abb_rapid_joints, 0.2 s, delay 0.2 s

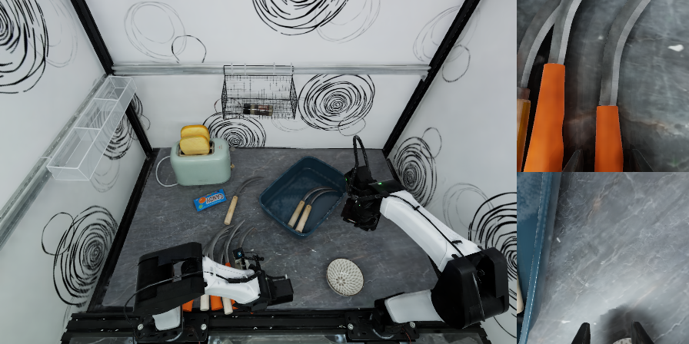R joints 14 81 64 -61 10 43, 276 -262 148, 24 -13 -96, -50 -87 -1, 31. L joints -78 98 43 -41 -34 -101, 136 99 14, 53 18 -83, 35 -94 1, 34. Camera -132 68 872, 65 -2 -76, -1 -100 1
T_ROB_R: MoveAbsJ [14.4,80.7,63.6,-60.8,10.3,43.4], vmax, fine, tool0;
T_ROB_R: g_MoveTo 31.3;
T_ROB_L: MoveAbsJ [-78.5,98.3,43.4,-41.0,-33.7,-101.4], vmax, fine, tool0;
T_ROB_L: g_MoveTo 33.6;

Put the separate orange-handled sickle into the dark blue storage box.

T_ROB_R: MoveAbsJ [14.4,80.7,63.6,-60.8,10.4,43.4], vmax, fine, tool0;
T_ROB_L: MoveAbsJ [-78.4,99.5,43.3,-40.2,-31.9,-101.1], vmax, fine, tool0;
T_ROB_L: g_MoveTo 18.8;
